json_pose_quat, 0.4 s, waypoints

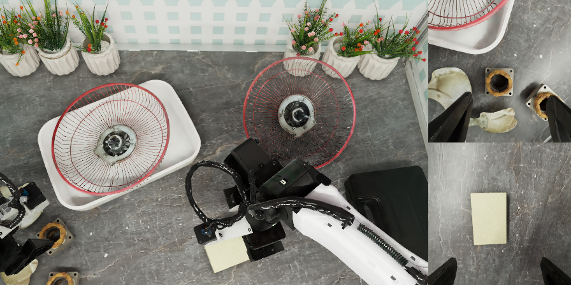R 245 -74 123, -3 23 -97, 94 33 5, 90. L 244 313 138, 34 -43 -84, -78 -63 1, 74. Camera 72 1 867, 43 -3 -90, -2 -100 2
{"right": {"position": [0.245, -0.074, 0.123], "rotation": [0.078, -0.571, -0.812, -0.088], "gripper": 0.090}, "left": {"position": [0.244, 0.313, 0.138], "rotation": [0.127, 0.865, -0.412, 0.257], "gripper": 0.074}}

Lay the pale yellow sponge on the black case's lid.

{"right": {"position": [0.234, -0.070, 0.094], "rotation": [0.108, -0.564, -0.816, -0.072], "gripper": 0.091}}
